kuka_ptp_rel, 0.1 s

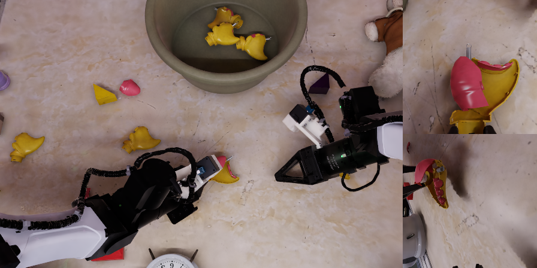R joints 10 103 47 -33 -55 -13, 244 -123 49, -13 81 -58, 33 -51 -79, 14. L joints -48 87 23 25 -2 15, 238 42 43, 52 -56 -65, -82 -54 -20, 22. Camera -7 -1 850, 39 4 -92, 2 -100 -4

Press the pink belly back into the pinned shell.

R: GRIP(13.9)
L: PTP_REL {A1 0.19, A2 0.02, A3 -0.07, A4 0.07, A5 0.07, A6 -0.02}
L: GRIP(16.0)
